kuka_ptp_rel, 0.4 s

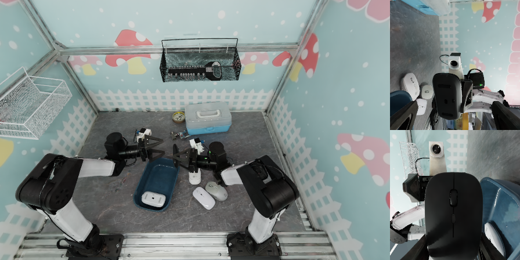R joints 27 103 36 56 -54 81, 298 -5 152, 15 98 -11, -1 -11 -99, 56. L joints -12 104 41 55 66 -81, 350 73 172, 21 -98 -6, -2 -7 100, 92. Camera -53 -78 797, 63 0 -78, 0 -100 0

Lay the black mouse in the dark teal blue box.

R: PTP_REL {A1 0.80, A2 1.94, A3 0.72, A4 2.73, A5 2.17, A6 2.75}
R: GRIP(14.5)
L: PTP_REL {A1 -1.65, A2 0.95, A3 0.31, A4 1.90, A5 -3.27, A6 -2.22}
L: GRIP(92.5)
